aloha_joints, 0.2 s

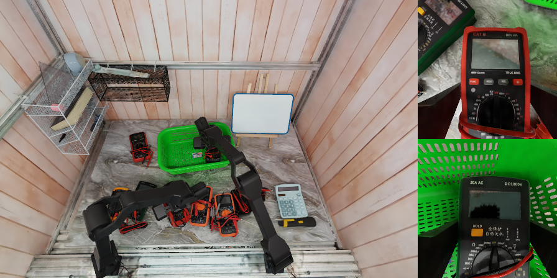R joints 27 145 129 -50 21 24, 543 -96 42, 49 -15 -86, -6 -99 14, 78. L joints -57 107 68 -56 -24 -88, 224 89 35, 29 30 -91, 52 -85 -12, 86. Camera -116 -59 907, 63 -1 -78, -1 -100 0
[-0.994, 1.872, 1.183, -0.983, -0.424, -1.539, 1.00, 0.474, 2.536, 2.243, -0.871, 0.372, 0.421, 0.91]

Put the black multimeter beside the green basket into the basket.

[-0.994, 1.872, 1.183, -0.983, -0.424, -1.539, 1.00, 0.476, 2.545, 2.238, -0.864, 0.373, 0.423, 0.45]
